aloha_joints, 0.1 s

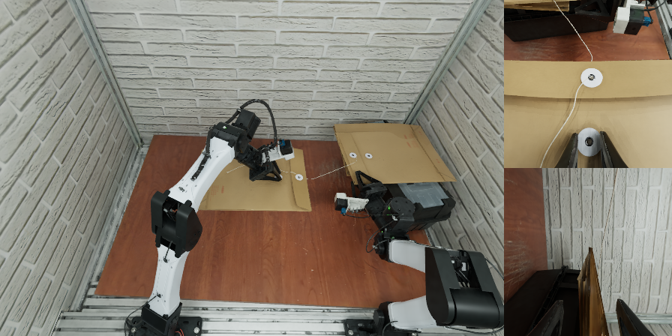R joints -3 83 24 58 -21 -90, 401 -273 193, 96 28 -2, 2 1 100, 51. L joints -26 123 129 -71 40 54, 386 -8 232, 0 -71 -70, -100 -1 1, 23. Camera -120 70 889, 63 0 -78, 1 -100 1
[-0.461, 2.154, 2.243, -1.242, 0.694, 0.947, 0.24, -0.059, 1.455, 0.426, 1.009, -0.359, -1.572, 0.54]

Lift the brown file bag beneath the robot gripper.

[-0.461, 2.154, 2.243, -1.242, 0.694, 0.947, 0.00, -0.054, 1.411, 0.387, 1.004, -0.355, -1.563, 0.59]
